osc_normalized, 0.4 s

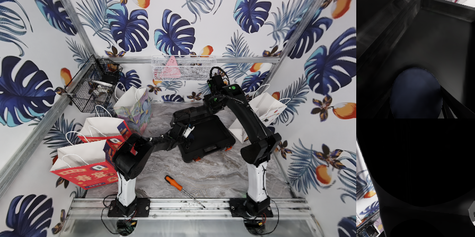R 477 -105 245, 48 17 -86, -80 -31 -51, 36. L 392 -4 35, 49 -51 -71, -71 -70 2, 82. Camera -55 58 798, 63 0 -78, 0 -100 0

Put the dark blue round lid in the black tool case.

[0.000, 0.000, 0.000, 0.000, 0.000, 0.000, 1.00, 0.016, -0.018, -0.050, 0.002, -0.004, 0.004, 0.13]
